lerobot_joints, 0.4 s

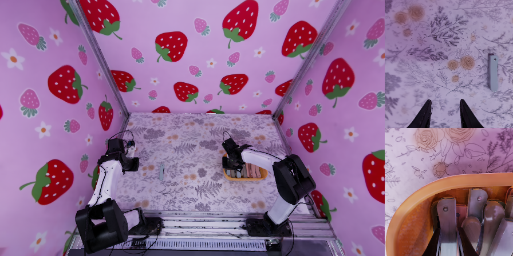R joints 28 101 60 -40 5 29, 306 -154 34, 23 3 -97, -3 -100 -4, 20. L joints 18 71 51 -50 7 17, 261 368 126, 36 -1 -93, -1 -100 1, 34. Camera -104 52 895, 63 1 -78, 1 -100 0
{"right_j1.pos": 28.2, "right_j2.pos": 101.1, "right_j3.pos": 59.6, "right_j4.pos": -39.9, "right_j5.pos": 4.8, "right_j6.pos": 28.8, "right_grip.pos": 22, "left_j1.pos": 18.2, "left_j2.pos": 70.7, "left_j3.pos": 50.6, "left_j4.pos": -49.6, "left_j5.pos": 7.0, "left_j6.pos": 17.2, "left_grip.pos": 37}

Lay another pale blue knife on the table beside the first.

{"right_j1.pos": 28.2, "right_j2.pos": 97.6, "right_j3.pos": 64.7, "right_j4.pos": -49.8, "right_j5.pos": 4.7, "right_j6.pos": 28.8, "right_grip.pos": 0, "left_j1.pos": 18.2, "left_j2.pos": 70.7, "left_j3.pos": 50.6, "left_j4.pos": -49.6, "left_j5.pos": 7.0, "left_j6.pos": 17.2, "left_grip.pos": 37}
